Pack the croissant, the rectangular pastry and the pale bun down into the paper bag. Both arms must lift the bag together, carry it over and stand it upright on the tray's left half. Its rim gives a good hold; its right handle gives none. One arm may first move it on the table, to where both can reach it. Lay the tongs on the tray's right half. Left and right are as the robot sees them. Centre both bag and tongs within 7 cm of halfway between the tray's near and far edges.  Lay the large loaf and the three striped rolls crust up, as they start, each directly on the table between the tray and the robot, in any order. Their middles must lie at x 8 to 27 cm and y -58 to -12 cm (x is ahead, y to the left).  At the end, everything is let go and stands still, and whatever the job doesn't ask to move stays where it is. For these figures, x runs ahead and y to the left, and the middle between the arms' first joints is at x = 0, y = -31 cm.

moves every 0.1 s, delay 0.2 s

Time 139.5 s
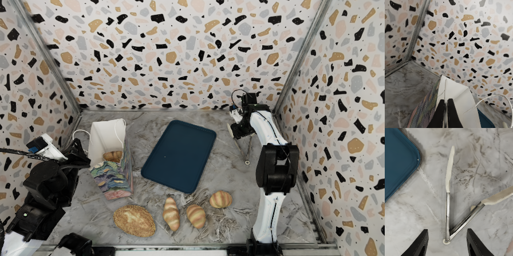C549 R561689405495594535592490539049 L412632351486509599585450517004

R500501500500500500495 L504503500
R499501500500500500495 L503503500
R499501500500499500495 L502502501
R500501500500500500495 L501502501
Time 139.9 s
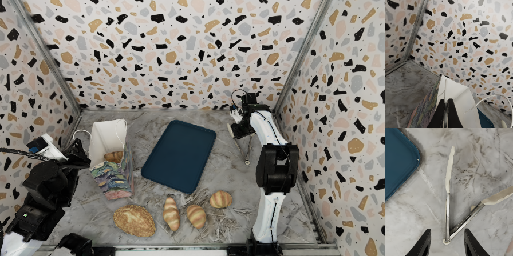C549 R561689405496594535592490539042 L412632351488509599585450515004

R500501500500500500495 L501502501
R500501500500500500495 L501502500
L500502500
L500502500
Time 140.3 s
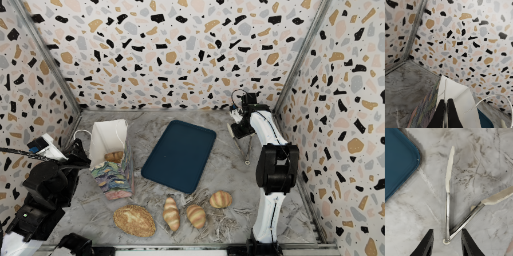C549 R561689405496594535592490539036 L413632351488509599585450515004

L500502500
L500502500
L499502500
L499502500
L500502500
L500502500
L500502500
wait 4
R499506502 L500502500499500501532
R499511505 L500502500499500501532
R499525510 L500499500500500500523
R499536516 L498490499503499498500
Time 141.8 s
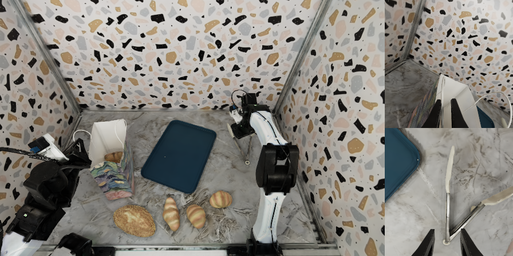C549 R561689405496594535592490539034 L413634351489511599586451515023

R500542514 L498486493505498498500
R501542513 L499486487505498498500
R502532509 L499485472504498498500
R503523510504501500500 L500486460504497498500
